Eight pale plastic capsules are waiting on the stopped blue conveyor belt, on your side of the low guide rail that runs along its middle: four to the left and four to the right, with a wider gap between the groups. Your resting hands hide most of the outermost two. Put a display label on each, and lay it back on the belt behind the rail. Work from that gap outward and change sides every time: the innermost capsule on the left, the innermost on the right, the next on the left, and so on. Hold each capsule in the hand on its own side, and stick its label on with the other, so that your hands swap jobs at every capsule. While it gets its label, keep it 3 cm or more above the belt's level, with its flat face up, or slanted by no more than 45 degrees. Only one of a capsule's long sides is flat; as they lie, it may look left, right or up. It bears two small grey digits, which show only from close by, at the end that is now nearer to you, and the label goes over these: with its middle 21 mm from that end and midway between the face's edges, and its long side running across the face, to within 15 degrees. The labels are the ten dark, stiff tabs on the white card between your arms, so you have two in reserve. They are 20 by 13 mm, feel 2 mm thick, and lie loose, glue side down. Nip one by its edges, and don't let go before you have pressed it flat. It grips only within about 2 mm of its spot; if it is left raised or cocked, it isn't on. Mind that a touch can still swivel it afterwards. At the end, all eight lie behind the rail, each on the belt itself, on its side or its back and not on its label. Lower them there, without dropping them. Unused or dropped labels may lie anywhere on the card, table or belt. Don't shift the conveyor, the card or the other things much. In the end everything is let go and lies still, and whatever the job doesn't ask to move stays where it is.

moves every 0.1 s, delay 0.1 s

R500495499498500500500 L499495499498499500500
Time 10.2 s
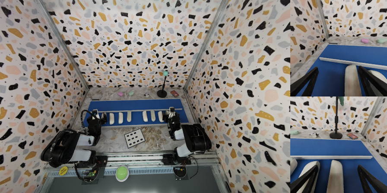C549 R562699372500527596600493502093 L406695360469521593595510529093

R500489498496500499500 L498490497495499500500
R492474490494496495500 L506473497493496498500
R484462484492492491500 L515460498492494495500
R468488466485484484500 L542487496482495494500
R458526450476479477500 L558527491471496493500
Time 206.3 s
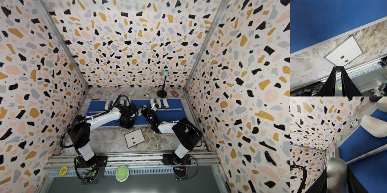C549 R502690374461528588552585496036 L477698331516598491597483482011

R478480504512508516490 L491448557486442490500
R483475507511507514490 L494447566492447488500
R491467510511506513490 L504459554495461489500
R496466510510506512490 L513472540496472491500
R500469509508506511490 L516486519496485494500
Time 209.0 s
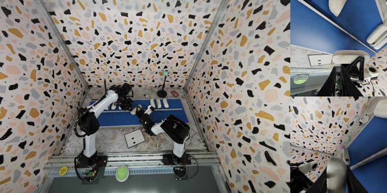C549 R493687374465512593538592503036 L479680361536593499577471557011

R500502499
R500502499
R500502500
hold
L500503502
L500504502
L500506503
L501508502
L501509501
L501509501
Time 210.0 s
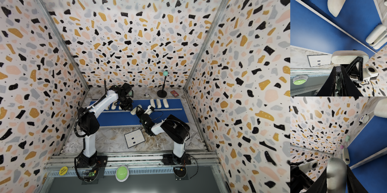C549 R493687374464512593538592503036 L479680362536593499577471557011

L501507501
L501506501
L501506501
L500507501
L500507501
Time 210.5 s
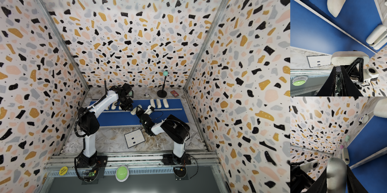C549 R493687374464512593539592503036 L480681362536593500577470557011

L500506500
L501506500
L501505500
L501506501
L501506500
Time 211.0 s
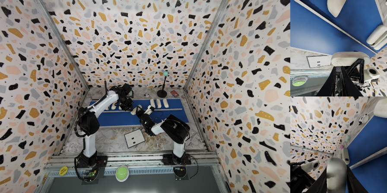C549 R493687374464512593539592503036 L480682362536593500577470557011

L501507500
L501508500
L502509500
L504510500
L504511500
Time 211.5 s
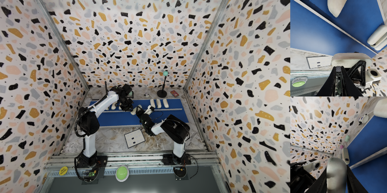C549 R493687374464512593539592503036 L480683362536593499577471557011

L505511500
L506510500
L505510500
R500498500 L504508501
L502507501
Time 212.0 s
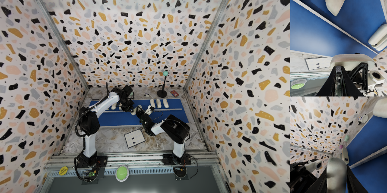C549 R493688374464513593540592502036 L481686362536593499577470556011

L502506500
L502506500
L502506500
L502506500
L501506500
L501505500
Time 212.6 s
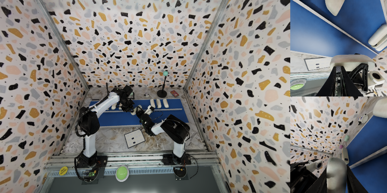C549 R493688374464513593540592502035 L481686362536593500577470557011

L501505500
L501505500
L500504501
L499503501
L500502500
